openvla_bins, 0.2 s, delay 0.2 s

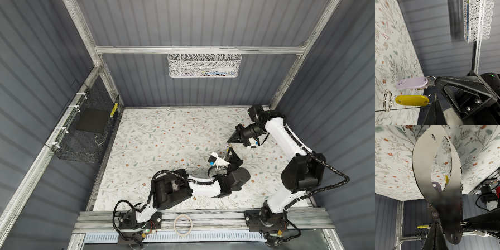R 219 84 814, -69 46 56, -6 73 -68, 1. L 217 125 795, 8 -76 64, 19 -62 -76, 2. Camera 900, 0 -61 -79

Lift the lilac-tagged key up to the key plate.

128 128 129 128 129 127 0 128 126 131 137 128 128 0
